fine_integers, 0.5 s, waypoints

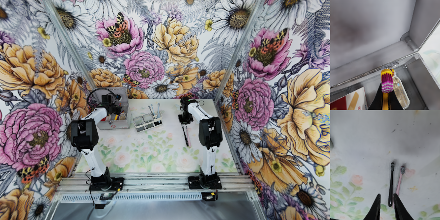R 391 -205 97, 6 7 -100, 13 -99 -6, 24. L 528 321 124, 67 -10 -73, -31 -94 -16, 8. Camera -149 -51 902, 65 -1 -76, -1 -100 0
39079,-20538,9723,-30684,-2001,-1025,2402,52782,32108,12401,-28416,5492,-11399,840

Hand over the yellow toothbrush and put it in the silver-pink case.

38337,-22165,7626,-31369,-1479,905,2428,52569,32284,10301,-28436,5457,-10819,0
